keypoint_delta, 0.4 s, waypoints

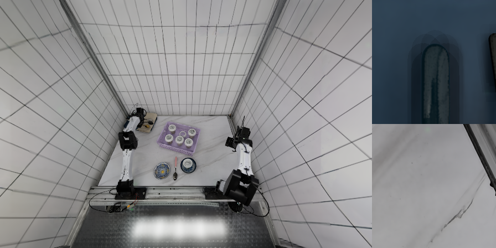R 358 740 413, 21 88 43, 90 0 -43, 86. L -488 874 732, -43 83 35, 26 -26 93, 12. Camera 901, 0 77 64, 100 0 0

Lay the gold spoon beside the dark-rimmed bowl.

R500500500500500500500500500 L578390440515494517510493530
